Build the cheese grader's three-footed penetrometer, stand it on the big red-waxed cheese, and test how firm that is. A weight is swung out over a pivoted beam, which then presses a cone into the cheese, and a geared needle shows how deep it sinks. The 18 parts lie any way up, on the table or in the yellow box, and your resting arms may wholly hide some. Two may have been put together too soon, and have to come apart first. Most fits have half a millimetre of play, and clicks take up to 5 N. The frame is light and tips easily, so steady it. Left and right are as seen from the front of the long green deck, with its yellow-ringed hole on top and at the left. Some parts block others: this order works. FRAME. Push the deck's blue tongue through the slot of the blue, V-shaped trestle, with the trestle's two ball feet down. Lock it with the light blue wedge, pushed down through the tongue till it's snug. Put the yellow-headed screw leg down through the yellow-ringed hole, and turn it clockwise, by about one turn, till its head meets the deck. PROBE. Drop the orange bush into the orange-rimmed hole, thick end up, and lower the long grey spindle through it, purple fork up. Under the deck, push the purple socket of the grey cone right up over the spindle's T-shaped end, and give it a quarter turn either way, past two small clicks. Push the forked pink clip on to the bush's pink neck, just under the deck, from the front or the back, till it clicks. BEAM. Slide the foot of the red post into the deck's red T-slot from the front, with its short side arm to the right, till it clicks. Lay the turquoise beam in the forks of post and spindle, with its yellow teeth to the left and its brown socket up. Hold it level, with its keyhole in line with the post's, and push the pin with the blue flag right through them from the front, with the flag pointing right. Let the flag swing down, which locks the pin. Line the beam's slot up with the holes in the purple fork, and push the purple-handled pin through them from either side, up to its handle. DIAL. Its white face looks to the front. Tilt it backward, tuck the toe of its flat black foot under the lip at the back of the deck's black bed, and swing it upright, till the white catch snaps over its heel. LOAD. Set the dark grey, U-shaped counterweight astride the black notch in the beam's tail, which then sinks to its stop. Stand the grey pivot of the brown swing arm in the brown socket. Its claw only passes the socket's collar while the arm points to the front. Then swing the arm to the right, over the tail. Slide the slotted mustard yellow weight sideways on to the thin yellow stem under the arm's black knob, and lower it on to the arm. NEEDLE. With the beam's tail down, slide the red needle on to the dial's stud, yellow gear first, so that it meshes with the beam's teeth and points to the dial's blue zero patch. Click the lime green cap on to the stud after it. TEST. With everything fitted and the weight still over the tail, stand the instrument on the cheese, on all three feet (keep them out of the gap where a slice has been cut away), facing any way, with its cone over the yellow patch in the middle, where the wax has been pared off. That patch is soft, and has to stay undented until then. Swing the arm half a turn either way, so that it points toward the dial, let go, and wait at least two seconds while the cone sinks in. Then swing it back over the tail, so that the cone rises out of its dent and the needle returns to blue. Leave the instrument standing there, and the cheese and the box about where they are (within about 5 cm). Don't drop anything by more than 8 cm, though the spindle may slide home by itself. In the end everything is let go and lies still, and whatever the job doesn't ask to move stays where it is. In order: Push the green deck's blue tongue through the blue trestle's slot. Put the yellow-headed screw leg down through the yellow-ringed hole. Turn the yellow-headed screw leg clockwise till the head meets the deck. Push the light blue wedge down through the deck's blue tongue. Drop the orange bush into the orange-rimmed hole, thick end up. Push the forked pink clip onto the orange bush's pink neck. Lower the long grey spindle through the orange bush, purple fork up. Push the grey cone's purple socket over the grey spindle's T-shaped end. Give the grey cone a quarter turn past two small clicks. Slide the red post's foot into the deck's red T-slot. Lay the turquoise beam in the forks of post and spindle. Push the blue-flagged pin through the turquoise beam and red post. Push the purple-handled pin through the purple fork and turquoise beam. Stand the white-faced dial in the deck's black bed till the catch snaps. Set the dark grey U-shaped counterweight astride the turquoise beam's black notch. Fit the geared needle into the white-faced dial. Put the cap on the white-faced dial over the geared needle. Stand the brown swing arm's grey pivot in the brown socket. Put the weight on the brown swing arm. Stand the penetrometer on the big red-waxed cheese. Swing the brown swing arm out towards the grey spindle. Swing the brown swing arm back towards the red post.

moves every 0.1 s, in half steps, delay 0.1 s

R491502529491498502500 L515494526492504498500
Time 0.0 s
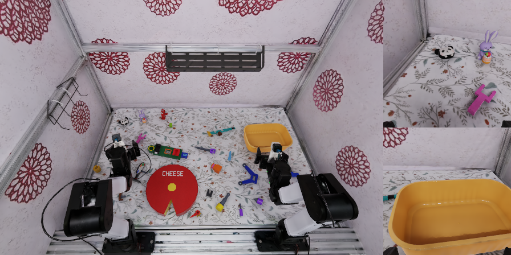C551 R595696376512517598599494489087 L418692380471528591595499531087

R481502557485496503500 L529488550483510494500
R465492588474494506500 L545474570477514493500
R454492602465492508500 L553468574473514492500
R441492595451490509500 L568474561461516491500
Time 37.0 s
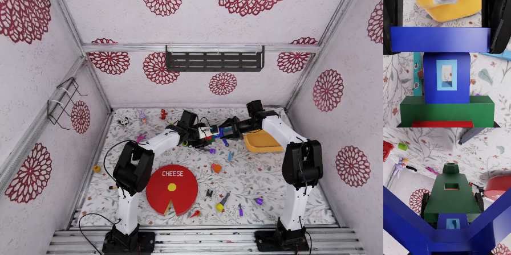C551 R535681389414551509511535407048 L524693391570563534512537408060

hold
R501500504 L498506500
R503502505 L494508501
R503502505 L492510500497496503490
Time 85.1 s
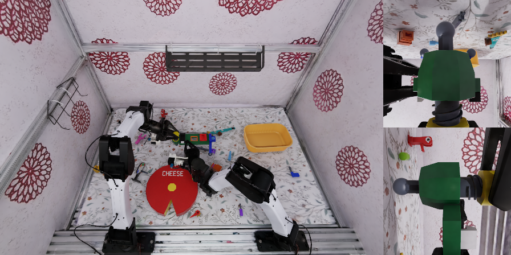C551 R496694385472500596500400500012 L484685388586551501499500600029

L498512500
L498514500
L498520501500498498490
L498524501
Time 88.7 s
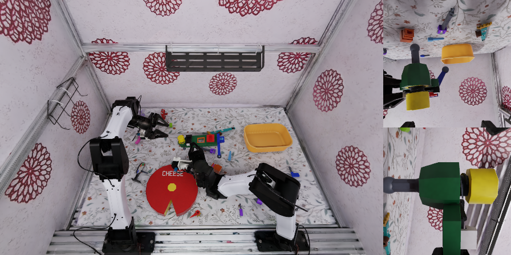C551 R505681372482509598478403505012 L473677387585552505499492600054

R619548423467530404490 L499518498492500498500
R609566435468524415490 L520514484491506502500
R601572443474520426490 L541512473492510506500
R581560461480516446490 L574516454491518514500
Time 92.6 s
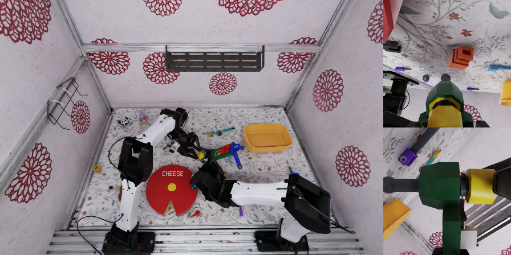C551 R525687358508529595434430527012 L510694365564571472529511595045

L514502491
L512498493
L510494494
L508492494
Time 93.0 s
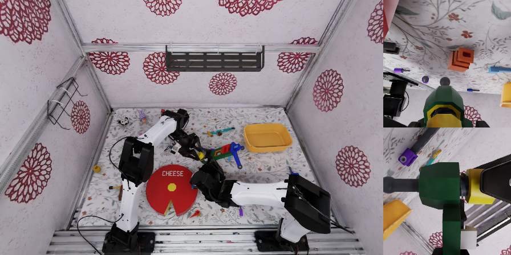C551 R525687358508529595434430527012 L511695365564571472529511595045

L506492493
L506492491
L506490493
L505486497
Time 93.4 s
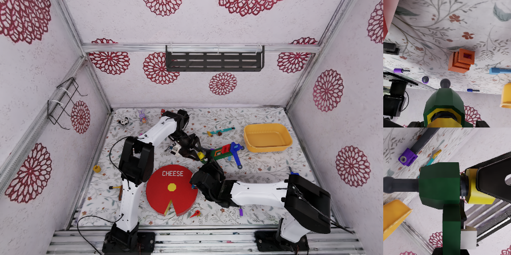C551 R525687358508529595434430527012 L511696364565571471529512595045

L504484499
L502486500
L500490500
L500496500
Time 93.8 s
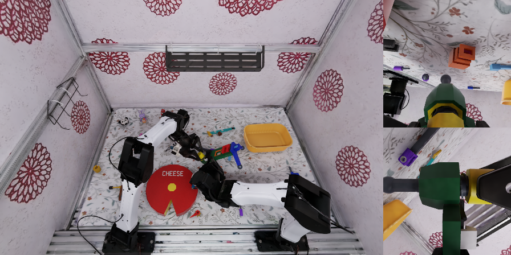C551 R525687358508529595434430527012 L512694364566570472529510595045

hold
hold
L498504500500500502474
L498504500500500502474
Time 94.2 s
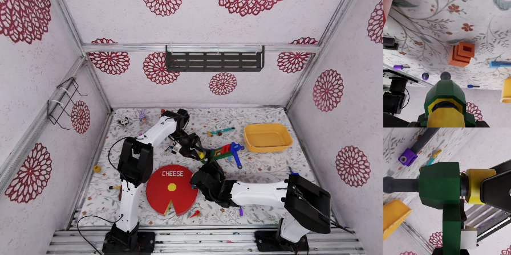C551 R525687358508529595434430527012 L512694364566570472529510595039

L498504500500500502486
L500504502502500500491
L500504502502500500491
L500504502502500500491
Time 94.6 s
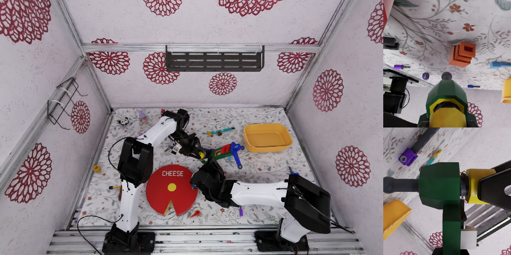C551 R525688358508529595434430527012 L512694364566570472529510595028

hold
L500502502513510497490
L500502502522522493490
L500502502540540485490
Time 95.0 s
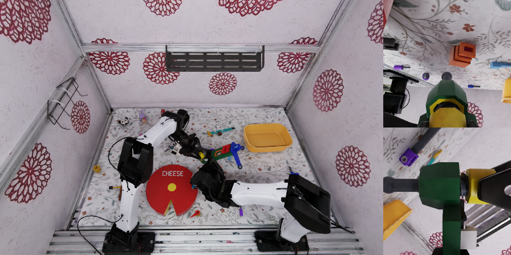C551 R525688358508529595434430527012 L512694364566569472531509595028

L500502502556556480490
L501504502577578471490
L501504502593594464490
L501504502604606460490
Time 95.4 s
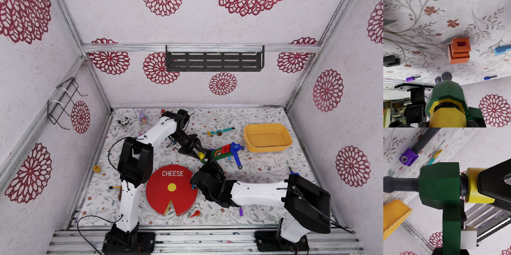C551 R525688358508529595434430527012 L512694364566570472554482582028

L501504502608610457490
L501504502613614456490
L501504502613616456490
L501504502615616455490
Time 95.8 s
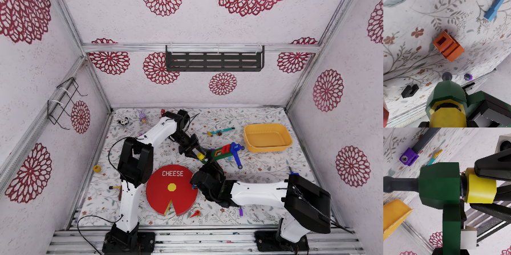C551 R525688358508529595434430527012 L512695364566570472575441529028

L501502502615618455490
L501502502615618455490
L503502503615618455490
L503502503615618455490
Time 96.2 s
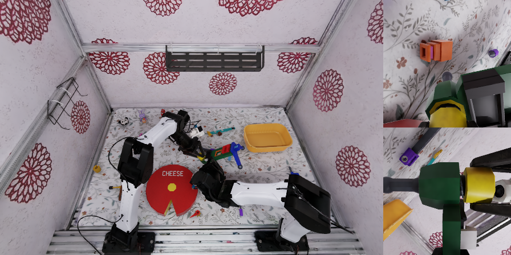C551 R525688358508529595434430527012 L512695363566570472556430457028

L503502503616618453490
L504502501616620453490
L506500501616620453490
L504500501586588465490
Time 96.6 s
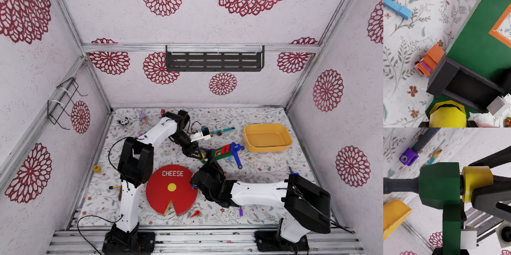C551 R525688358508529595434430527012 L512695364565570472505459409028

L504500501555556476490
L504498501530530486490
L503496503516518491490
L503496503512510494490
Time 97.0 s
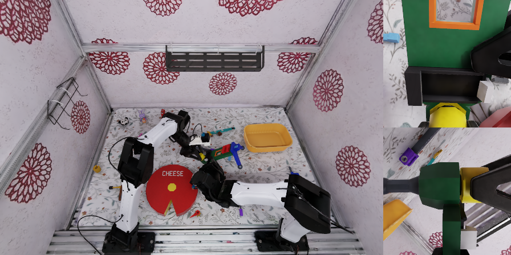C551 R525688358508529595434430527012 L513696364565570473475486404028

L503496503507508496490
L503496503505504497490
L503496503
L503496503
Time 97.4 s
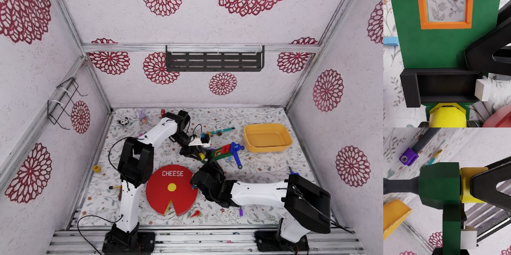C551 R525688358508529595434430527012 L513696364565570473471490405028

L503496503
L503496503
L503496503
L503496503
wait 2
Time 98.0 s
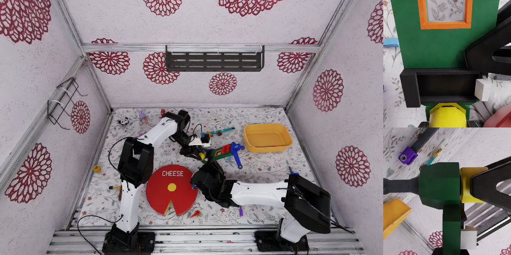C551 R525687358509529595434430527012 L513695364566570473471490405028

hold
R498504500
R498504500
R498504500
R498504500
R498504500
hold
R498504500
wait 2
L500500500500500500516
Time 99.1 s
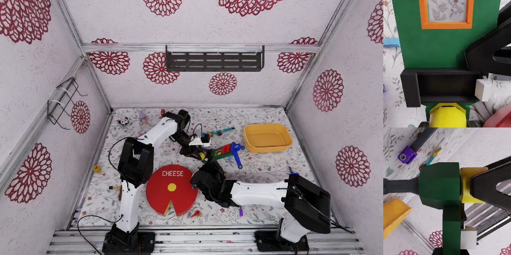C551 R525687358509528595434430527012 L513695364565571473471490405028

L500500502500500500516
L500500500500500500512
L496504499
R504498501 L494506499
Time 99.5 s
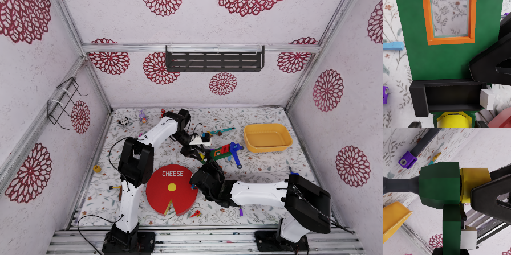C551 R524688358507530595435429527012 L514694365566570474471492405043

R506498501 L494506499
R504498501 L495506497
R504498501 L495506497
R504498501 L495506497
R504498501 L495506497
R504498501 L497506497
L497506497
L499504498
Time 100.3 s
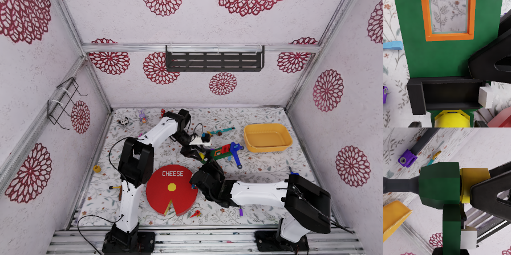C551 R525687358508529595435429527012 L514694364566570474471492405043

L499504498
hold
hold
L497502497468468513500
L497502497439438523500
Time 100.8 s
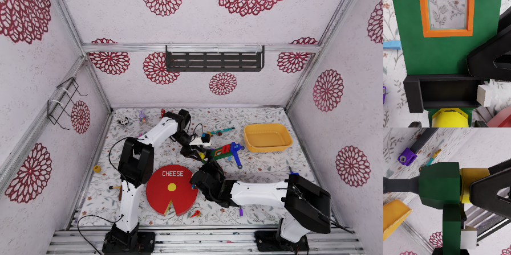C551 R525687358508529595435429527012 L513695364566570473472490405043

L497502497414412533500
L498498500403398539500
L500496502398390540500
L501496502394386541500
